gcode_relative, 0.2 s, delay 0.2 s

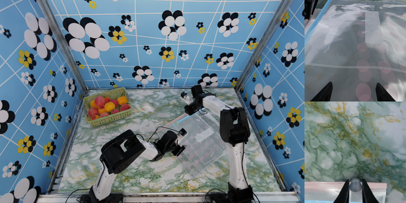R 518 -171 19, 32 22 -92, 56 -83 -1, 19. L 299 -98 17, 47 -67 -58, -82 -57 0, 68. Camera -108 61 884, 64 0 -77, -1 -100 -1

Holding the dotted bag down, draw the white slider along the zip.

T1 G91 G1 X3.4 Y-5.5 Z0.0 A0.0 B0.0 C0.0 S8.1
T2 G91 G1 X0.0 Y0.0 Z0.0 A0.0 B0.0 C-0.2 S67.8
